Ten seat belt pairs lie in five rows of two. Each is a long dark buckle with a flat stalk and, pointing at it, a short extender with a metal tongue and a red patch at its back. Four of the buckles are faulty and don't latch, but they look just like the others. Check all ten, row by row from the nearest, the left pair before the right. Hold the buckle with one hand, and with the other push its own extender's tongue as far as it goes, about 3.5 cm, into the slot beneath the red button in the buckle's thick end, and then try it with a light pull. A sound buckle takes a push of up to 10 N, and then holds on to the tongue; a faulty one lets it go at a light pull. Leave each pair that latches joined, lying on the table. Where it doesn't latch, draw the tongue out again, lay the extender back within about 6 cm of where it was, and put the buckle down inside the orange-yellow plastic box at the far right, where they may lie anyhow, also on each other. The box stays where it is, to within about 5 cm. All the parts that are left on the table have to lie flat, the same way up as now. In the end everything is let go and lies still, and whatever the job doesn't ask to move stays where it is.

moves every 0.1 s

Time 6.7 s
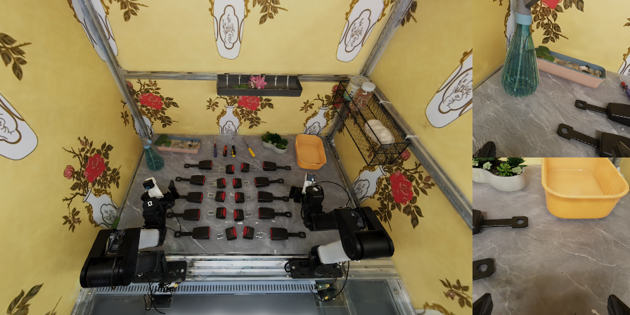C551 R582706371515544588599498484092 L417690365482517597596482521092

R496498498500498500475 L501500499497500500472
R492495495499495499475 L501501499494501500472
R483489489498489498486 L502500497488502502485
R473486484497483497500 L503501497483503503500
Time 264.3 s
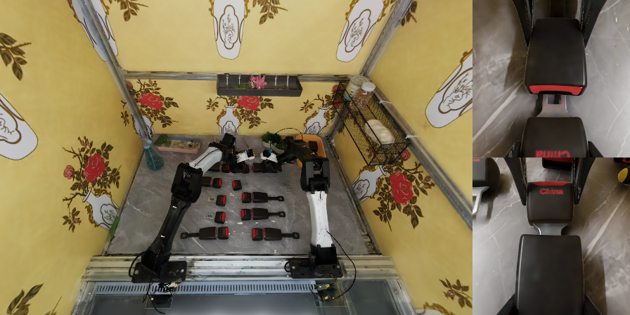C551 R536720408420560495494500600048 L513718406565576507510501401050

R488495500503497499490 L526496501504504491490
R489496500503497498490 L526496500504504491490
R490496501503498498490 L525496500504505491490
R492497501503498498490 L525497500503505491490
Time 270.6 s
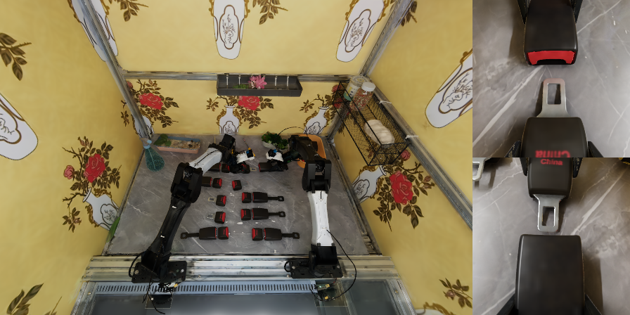C551 R545720410424565494490497599048 L514718406567573508509502400050

R494500498
R493500497500501498490
R491500497
R489500496
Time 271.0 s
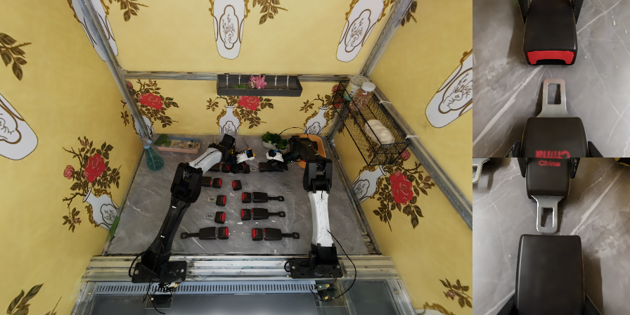C551 R545720410423564496492497600048 L514718406567573508509502400050

R486500496
R483500496
R480498495500499499490
R478497495500499500490 L502499500
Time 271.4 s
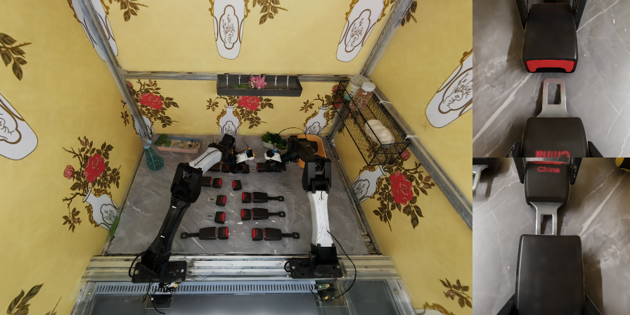C551 R542720409423563496492497600048 L513718405566574507509501400050

R479495495500499502490 L509496500502502496490
R480494495500498502490 L515493500503503494490
R483494496 L515494499503503494490
R482493496 L519493500503503494490
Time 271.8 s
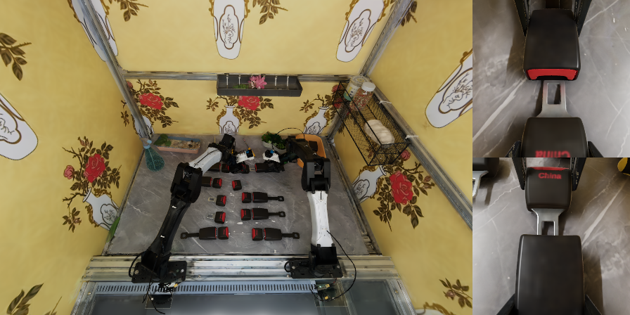C551 R540720409422563495492497600048 L513718405566574507509501400050

R481493496 L521493501503502493490
R480492495500498502490 L524493502503503493490
R479492495501498502490 L526493502503503493490
R478491495501497503490 L529493502503503492490
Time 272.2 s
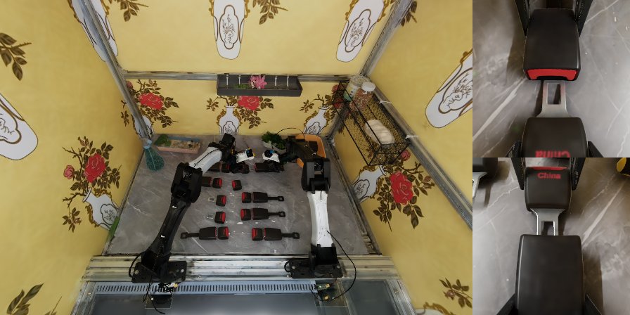C551 R540720409422563496493498600048 L513718406565575507510501400050

R478491494500497503490 L532494502504503491490
R478491494500496503490 L533493501505504490490
R477491494500496503490 L535492501505505490490
R477491494500496503490 L535492501505505490490
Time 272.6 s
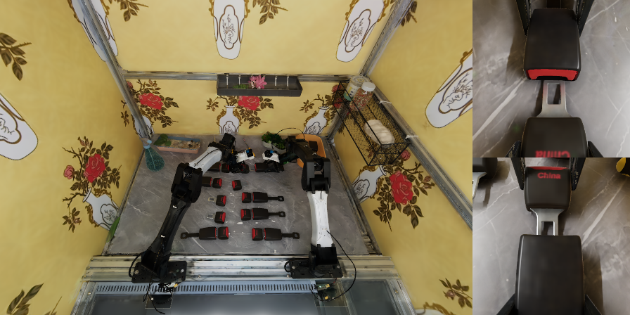C551 R540720409422563496493497600048 L513718406565576507510500401050

R477491494500496503490 L535492501506505490490
R477491493500496503490 L534492501506505490490
R477491494500496503490 L534492501506505489490
R478491494500497503490 L534492501506505489490
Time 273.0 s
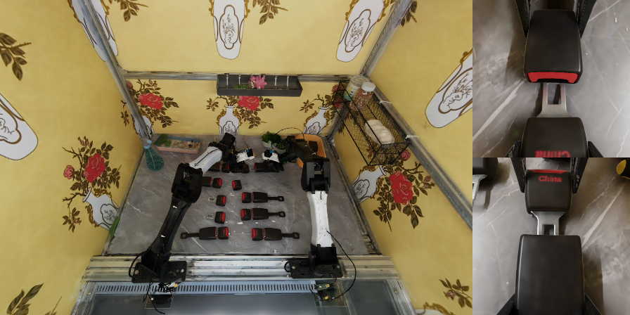C551 R537720409421562495491497600048 L513718406565576507510500401050

R481492494500497503490 L534492501506505489490
R496496499 L530492500505505490490
R506498501 L529491501505505490490
R505498501 L527491500505505490490
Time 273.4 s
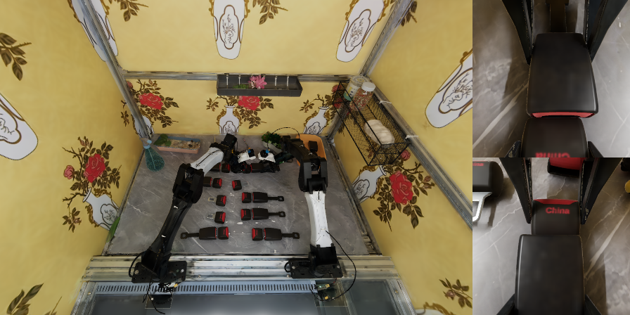C551 R533719408421561493489498599048 L515718406565575508511500401050

R503497500 L525490500505505491490
R502497500 L524489499505506491490
R502497500 L524489499505506491490
R502497500 L524489499505506491490
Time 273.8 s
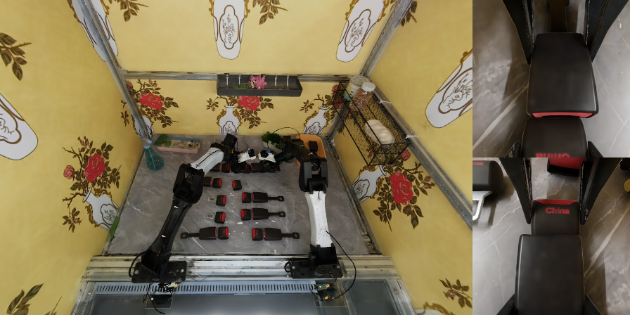C551 R534719408421561493490498599048 L515719406565575508511500401050

R501497500 L523489499505506491490
R501497500 L523489500505505491490
R500497500 L522489500505505491490
R499497500 L520489500505505491490
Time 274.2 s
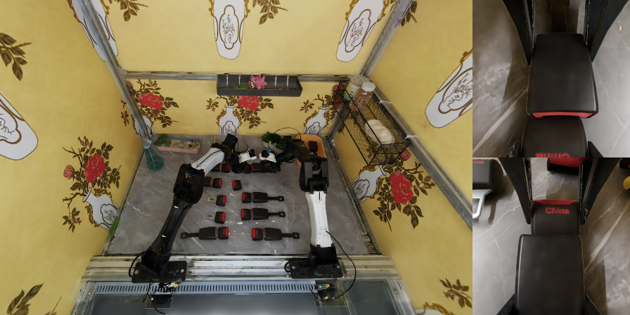C551 R534719408421561494490498600048 L516719406566575508511501401050

R498497501 L520489499504505491490
R498497500 L519489499504505491490
R498497500 L519489499504505491490
R498497500 L519489499504505491490
R498497500 L519489499504505491490
R498497500 L519489499504505491490
R498497500 L519489499504505491490
R498497500 L519489499504505491490
R498497500 L519489499504505491490
R498497500 L519489499504505491490
R500500500500500500490 L500500500500500500490
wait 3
R504501500 L497500499
R509501501500500498490 L492500498
R514502501 L487501497
R520502502501500496490 L481501496
R525503503501500495490 L476502496500500500490
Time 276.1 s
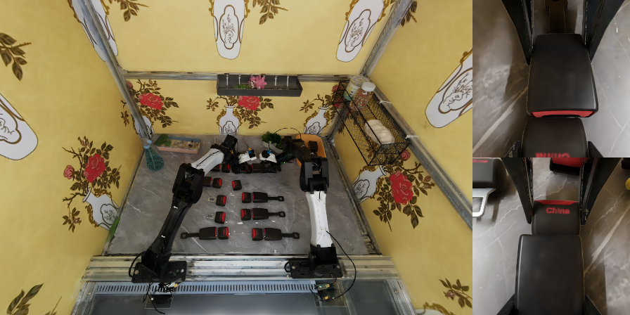C551 R535719407421561493489498599048 L516719406567573508510501401050

R529504505501501494490 L470502497
R531501508501502494490 L472497499500500502490
R532501510501503494490 L473494500499500504490
R533505511500503494490 L477494502499500505490
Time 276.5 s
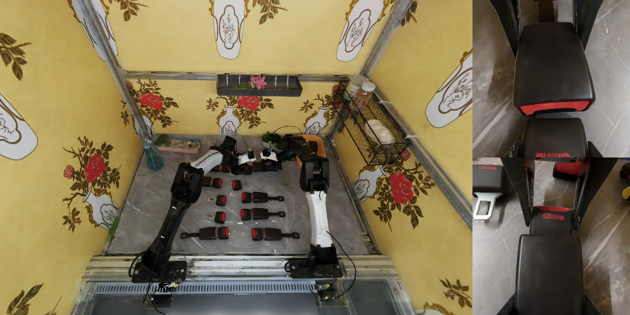C551 R536715407421561492486495599048 L516719404570571506507502400050

R534511511498503494490 L480494503499500505490
R534517510497503494490 L482494506500500504490
R531526505495504494490 L483499509501500503490
R528531500494504493490 L482505509501499503490
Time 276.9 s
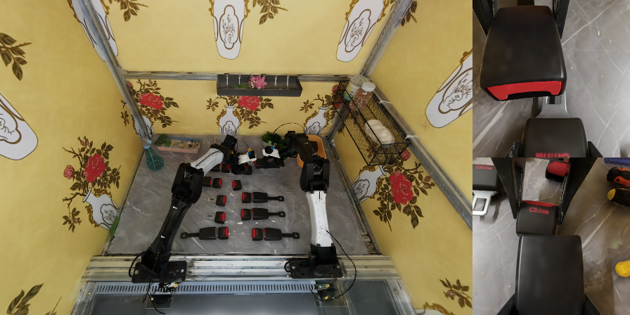C551 R538712410421561494486492599048 L517717403569572504504502400050

R526530500495504494490 L480508508500498503490
R525529501495504494490 L480505508500498503490
R525527502496504494490 L480502509500498503490
R525525503497504494490 L480502509500498503490
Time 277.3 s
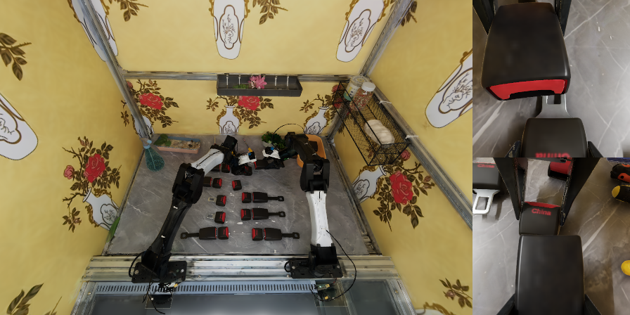C551 R538713409421561493486493599048 L517719403569572503504501400050

R525525503497504494490 L480501509500498503490
R525525503497504494490 L480502508500497503490
R523523504497503494490 L480502508500497502490
R517519502497502494490 L483502506500498502490
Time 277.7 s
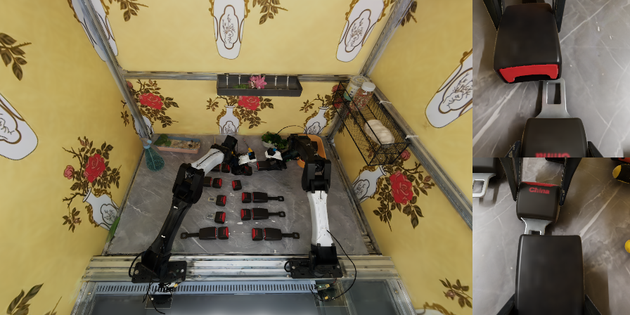C551 R544719410423563494489496599048 L517719403569572503503502400050

R508511501499500496490 L483502506500497502490
R501498500 L485502505500497502490
R501497500 L489502503500498503490
R500497500 L492502502500498504490
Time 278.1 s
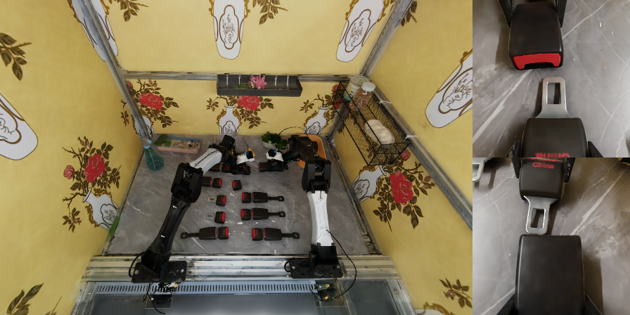C551 R545720410424565494489497599048 L515719404570571503503501400050

R500497500 L493501502501498504490
R499497500 L493501501500498504490
R499498500 L494501501500498503490
R498498500 L495501501
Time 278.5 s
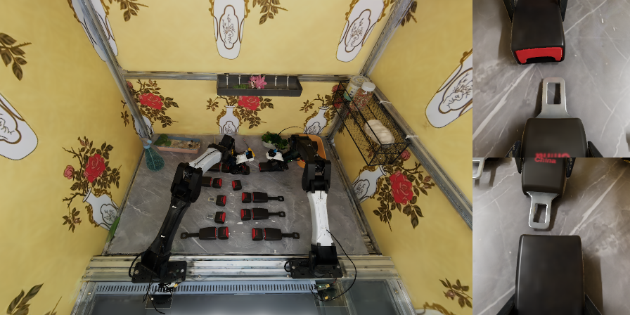C551 R546720410425566494489497599048 L513719404569573504504501400050

R498498500 L498501500
R499498500
R499498500
R499498500
R499498500
R497498498500501501490 L501500500
R496499497 L500499500
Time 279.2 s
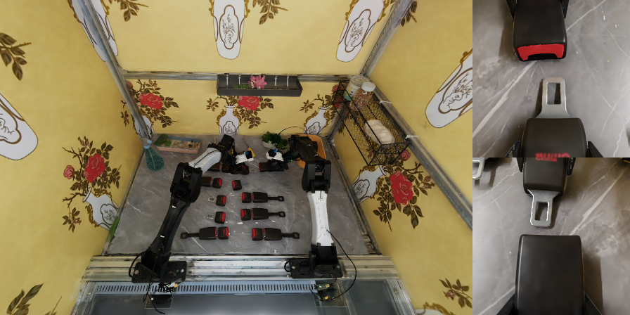C551 R545720410424565494489497599048 L513719404568573504505502400050

R494500495500503500490 L500498500
R492500493500503499490 L501498500
R491500492500504499490 L501498500
R490500494500504498490 L500498500
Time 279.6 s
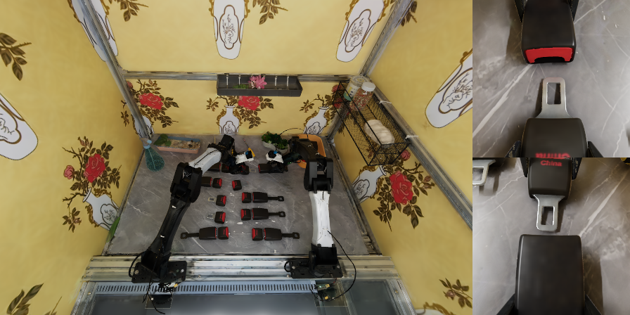C551 R544720408423564496492498600048 L513719404568573504505502400050

R489500496501503498490 L500498500
R489500497501503498490 L500498500
R487500498501502498490 L501498500
R486500499501502498490 L501497500
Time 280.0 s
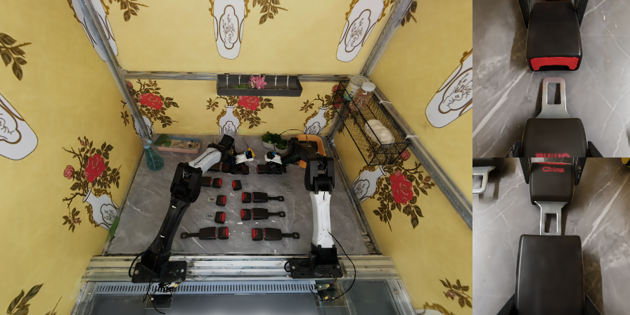C551 R542720406423564497495498600048 L513719404568573504505502400050

R483498499501501499490 L501497500
R482497498501500500490 L501497501
R482496498501499501490 L508494500501502497490
R482494497501499503490 L514493499502503495490
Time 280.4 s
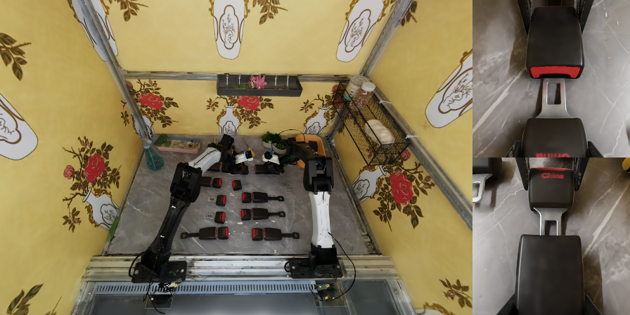C551 R539720406423563498495498600048 L512719404567575505506501400050

R483494497501499503490 L516493498502504494490
R483493497501499503490 L521493498503504493490
R482493497501498502490 L524492499503504493490
R481493497501498502490 L526492499503504492490
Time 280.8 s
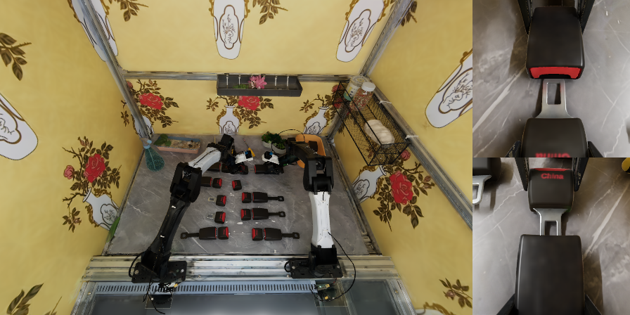C551 R539720406423563498496498600048 L512719404566575505506501400050

R481493497501498502490 L525492500503504492490
R482492496501498503490 L528492500503504492490
R481492496501498503490 L531492500503505491490
R481492495501498503490 L533492500504505491490
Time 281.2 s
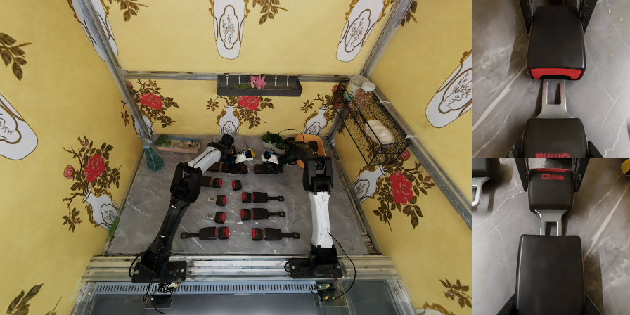C551 R538720407423563498496498600048 L511718405565576505507500400050

R482492495501498503490 L535492499504506490490
R482492495501498503490 L536491498505506489490
R482492495500497503490 L536492498505506489490
R482492495500497503490 L536492498505506489490
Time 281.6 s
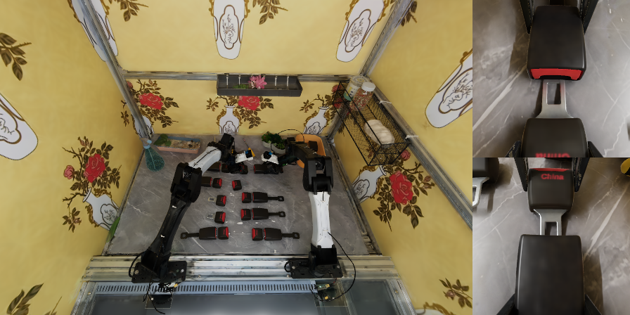C551 R538720407423563498496497600048 L511718405564576505507500400050

R482492495501497503490 L536492498505506489490
R482492495500498503490 L536492499505506489490
R485493495500498503490 L535492498505506489490
R497496499 L533492498504506489490
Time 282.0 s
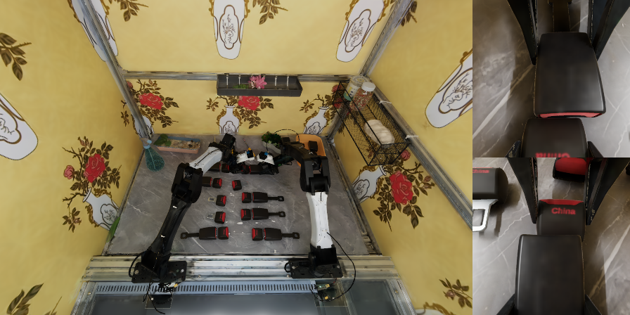C551 R531719405421561495492497600048 L513718405565576506507501400050

R507498503 L529492498503506489490
R507498503 L528492498504507489490
R505498503 L525491497503506490490
R501498502 L521491496503506491490
